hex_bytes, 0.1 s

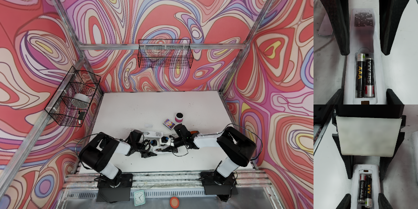R 34 836 318, -82 56 -10, -11 2 99, 31. L -19 875 314, 81 59 4, 7 -2 -100, 50. Camera 891, -1 77 64, 100 1 0

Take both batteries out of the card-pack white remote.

7DC81082C7DE7FB7FBA42800800800800800800E3C
